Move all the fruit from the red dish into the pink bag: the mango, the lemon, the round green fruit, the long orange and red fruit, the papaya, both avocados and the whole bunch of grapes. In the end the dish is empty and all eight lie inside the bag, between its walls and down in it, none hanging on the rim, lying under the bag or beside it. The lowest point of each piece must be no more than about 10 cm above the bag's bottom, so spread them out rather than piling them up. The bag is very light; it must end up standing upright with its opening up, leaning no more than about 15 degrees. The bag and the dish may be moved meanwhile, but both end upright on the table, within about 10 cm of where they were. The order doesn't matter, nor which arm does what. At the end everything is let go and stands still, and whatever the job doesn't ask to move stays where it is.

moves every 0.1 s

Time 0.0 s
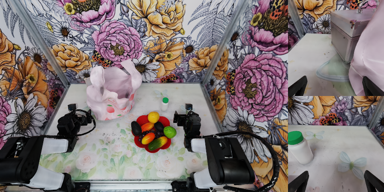C550 R560676365504535594600493498094 L402675363497526597600498503094

R502488496496499499500 L501493486492500500500
R505476492493497499500 L502485472484500499500
R510460485488495498500 L506474455472501498500
R514455479482493497500 L509474446461501497500
R514469468473490498500 L516487449448503496500
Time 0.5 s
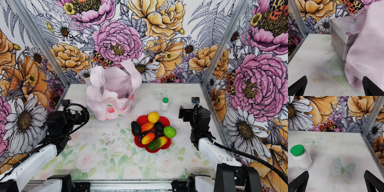C550 R566657363505537593600490499094 L403658355499538593600497503094

R512488458465488499500 L524504447437504495500
R511504449460486502500 L541508454432505495500
R508508444459485505500 L553501461432506496500
R507506441461486508500 L568500455444509501500
R505504440463486511500 L572503444456511506500
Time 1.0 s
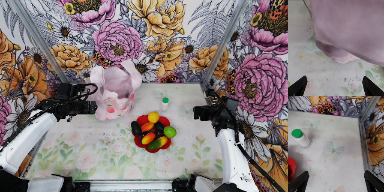C550 R578646350499567574599491510094 L425650351512583554599492490094

R503507442465487515500 L568508428470513510500
R501506443468488517500 L561503431482514511500
R495505450474489517500 L558499441492514510500
R491503456480490516500 L559495449499514508500
R485502468487492513500 L563494460504512506500
